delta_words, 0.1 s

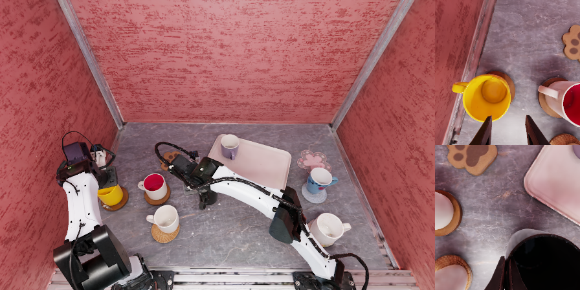R -70 753 423, -11 90 43, 98 2 21, 6. L -388 708 417, -11 88 47, 97 -1 25, 39. Camera 883, 1 77 63, 100 -1 0

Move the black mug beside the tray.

R down 5 away 12 tipaway 3 cw 2 tipright 1 close 6 L open 1
